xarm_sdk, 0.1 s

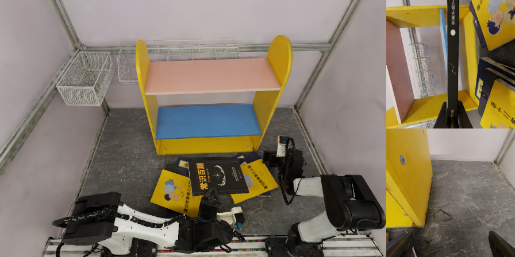R 385 -317 86, 92 -6 -40, -4 -100 5, 92. L 154 -5 177, 94 -27 -19, -16 11 -98, 10. Camera -134 71 872, 64 -1 -77, -2 -100 0
right.set_servo_cartesian([384.9, -317.0, 85.7, 173.2, -66.4, 3.9])
right.set_gripper_position(850)
left.set_servo_cartesian([154.1, -4.7, 176.9, -101.0, 3.6, -106.9])
left.set_gripper_position(92)

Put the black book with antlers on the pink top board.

left.set_servo_cartesian([182.3, -7.5, 255.7, -100.6, 5.7, -111.4])
left.set_gripper_position(0)
